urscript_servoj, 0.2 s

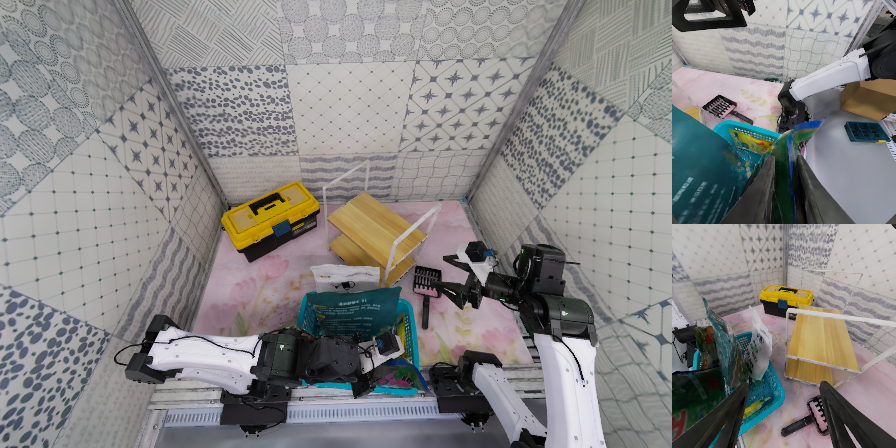R joints -10 43 65 -65 -56 -39, 183 -191 345, 54 75 -39, 81 -58 2, 73. L joints -95 60 54 -22 -11 -9, 7 -46 275, 10 -88 -47, -98 -16 9, 25. Camera -107 66 894, 63 -1 -78, -3 -100 -1
servoj([-0.1680, 0.7489, 1.1431, -1.1346, -0.9783, -0.6755]) # right
rq_move(52) # right
servoj([-1.6586, 1.0394, 0.9350, -0.3820, -0.1939, -0.1607]) # left
rq_move(186) # left

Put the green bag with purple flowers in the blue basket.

rq_move(50) # right
servoj([-1.6442, 1.0472, 0.8863, -0.3352, -0.1857, -0.1496]) # left
rq_move(255) # left
